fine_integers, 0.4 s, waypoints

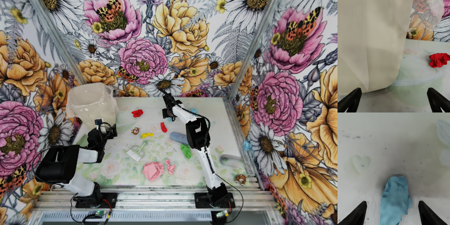R 545 -79 37, 45 8 -89, 14 -99 -1, 73. L 398 327 103, 96 8 -26, 9 -100 4, 94. Camera -130 -72 878, 64 0 -77, 0 -100 0
54461,-7882,3660,-30033,-2145,-7245,7324,39835,32710,10302,-24747,-1472,-18899,9365

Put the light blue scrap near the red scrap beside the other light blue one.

54065,-8203,1261,-30284,-2205,-6661,7302,39841,32719,10328,-24735,-1475,-18906,9380
